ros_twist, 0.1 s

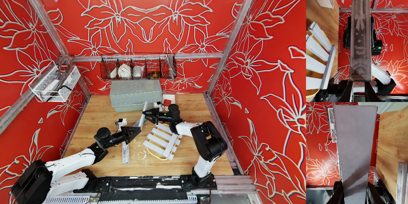R 332 -8 228, 19 98 -1, -3 -1 -100, 32. L 224 26 228, 39 -92 -4, 3 -3 100, 16. Camera -134 -63 859, 67 0 -74, -3 -100 -3

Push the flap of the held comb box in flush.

right_twist: {linear: {x: 0.000, y: 0.000, z: 0.000}, angular: {x: 0.00, y: 0.00, z: 0.00}}
right_gripper: {position: 0.025}
left_twist: {linear: {x: -0.001, y: -0.004, z: 0.000}, angular: {x: 0.00, y: 0.00, z: 0.00}}
left_gripper: {position: 0.015}
